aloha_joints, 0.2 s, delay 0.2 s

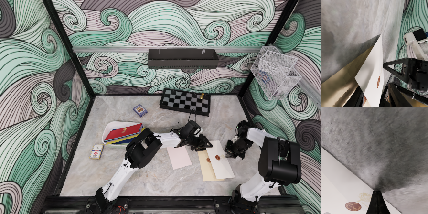R joints -14 96 51 -50 -11 17, 245 -331 14, -2 21 -98, -53 -83 -17, 0. L joints -51 138 94 4 38 -64, 289 -223 36, -10 -86 -51, -4 -51 86, 38. Camera -128 53 884, 65 0 -76, -1 -100 0
[-0.886, 2.412, 1.639, 0.072, 0.656, -1.124, 0.42, -0.239, 1.670, 0.891, -0.872, -0.198, 0.304, 0.00]

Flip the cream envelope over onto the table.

[-0.884, 2.414, 1.742, -0.044, 0.683, -1.221, 0.13, -0.242, 1.658, 0.902, -0.907, -0.196, 0.299, 0.00]
